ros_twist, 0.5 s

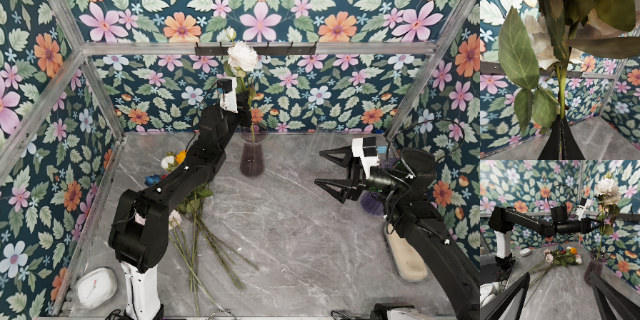R 293 -135 352, 30 95 0, 95 -30 -2, 86. L 546 48 371, 89 -43 15, -45 -88 18, 2. Camera -119 61 886, 63 0 -77, 0 -100 0

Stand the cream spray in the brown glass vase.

right_twist: {linear: {x: 0.000, y: 0.000, z: 0.000}, angular: {x: 0.00, y: 0.00, z: 0.00}}
right_gripper: {position: 0.086}
left_twist: {linear: {x: 0.027, y: 0.002, z: -0.054}, angular: {x: -0.02, y: 0.14, z: 0.02}}
left_gripper: {position: 0.000}
